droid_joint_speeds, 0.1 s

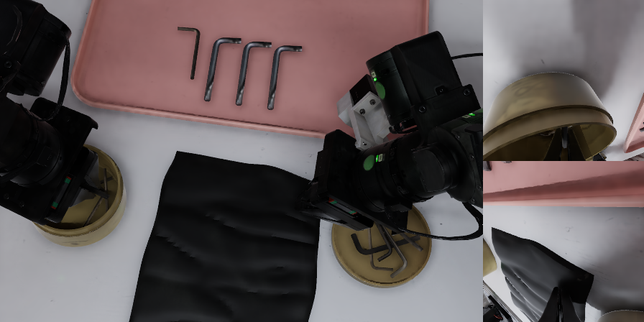R joints 24 101 50 -17 -27 41, 290 -86 18, 10 58 -81, -16 -80 -58, 0. L joints -22 99 59 -35 15 -86, 301 135 32, 11 -32 -94, 87 -43 25, 5. Camera 3 1 701, 44 -3 -90, -1 -100 3

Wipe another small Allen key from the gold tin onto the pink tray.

[-0.01, 0.01, 0.01, -0.01, 0.00, -0.01, 1.00, 0.00, -0.13, 0.19, -0.33, 0.00, 0.00, 1.00]
